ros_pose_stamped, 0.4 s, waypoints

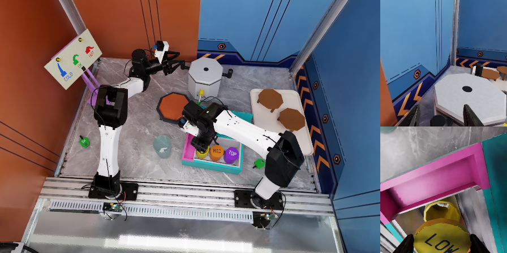R 199 -57 118, 4 4 -100, 88 -48 2, 58. L 575 72 221, 41 -91 7, -91 -41 1, 49. Camera -141 -9 913, 46 1 -89, 6 -100 2
right_pose: {position: {x: 0.1989, y: -0.0565, z: 0.1184}, orientation: {x: -0.858, y: -0.512, z: -0.029, w: 0.008}}
right_gripper: {position: 0.0585}
left_pose: {position: {x: 0.5749, y: 0.0716, z: 0.2205}, orientation: {x: 0.575, y: -0.369, z: 0.612, w: 0.399}}
left_gripper: {position: 0.0489}

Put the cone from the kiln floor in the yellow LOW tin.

right_pose: {position: {x: 0.1976, y: -0.0588, z: 0.0921}, orientation: {x: -0.859, y: -0.512, z: -0.021, w: 0.007}}
right_gripper: {position: 0.0550}
left_pose: {position: {x: 0.5750, y: 0.0716, z: 0.2200}, orientation: {x: 0.576, y: -0.368, z: 0.610, w: 0.400}}
left_gripper: {position: 0.0503}
